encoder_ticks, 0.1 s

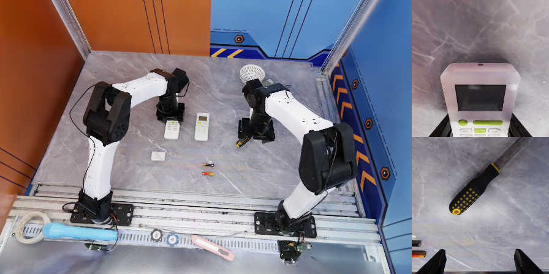R joints 22 96 72 -67 0 22, 272 -195 94, 0 -1 -100, 0 -100 1, 74. L joints -27 127 98 -60 1 -27, 379 114 19, 0 -2 -100, 0 -100 2, 54. Camera -162 -40 842, 50 2 -86, 6 -100 1
2301,3141,2866,1291,2043,2298,74,1746,3491,3160,1366,2061,1746,54

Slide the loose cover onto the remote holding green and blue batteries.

2301,3141,2866,1292,2043,2298,75,1747,3492,3154,1356,2063,1746,19
